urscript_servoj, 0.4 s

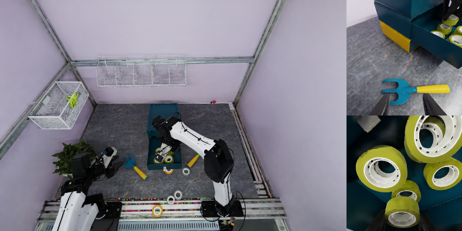R joints 44 111 98 -75 5 -102, 281 -51 135, 10 -2 -99, 57 82 4, 44. L joints 11 32 22 -33 43 33, 209 221 146, 64 -58 -50, -68 -74 0, 45. Camera -115 -65 899, 64 0 -77, -1 -100 -1
servoj([0.7757, 1.9311, 1.7132, -1.3007, 0.0949, -1.7773]) # right
rq_move(133) # right
servoj([0.1843, 0.5567, 0.3775, -0.5706, 0.7556, 0.5732]) # left
rq_move(129) # left

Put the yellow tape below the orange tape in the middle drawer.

servoj([0.7697, 1.9309, 1.6841, -1.2519, 0.0819, -1.7834]) # right
rq_move(255) # right
